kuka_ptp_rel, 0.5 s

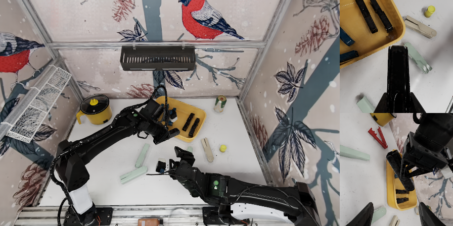R joints 73 50 34 -13 46 -37, 192 -76 213, 85 40 -35, 49 -36 79, 59. L joints -44 105 97 -51 13 6, 308 -41 187, 21 -49 -85, -82 -57 13, 26. Camera -128 -54 869, 65 -1 -76, -1 -100 0

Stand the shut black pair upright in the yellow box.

R: PTP_REL {A1 -11.91, A2 0.96, A3 5.42, A4 -8.77, A5 -8.56, A6 8.30}
R: GRIP(60.4)
L: PTP_REL {A1 -0.61, A2 12.41, A3 14.15, A4 2.83, A5 -7.83, A6 -6.26}
L: GRIP(6.3)
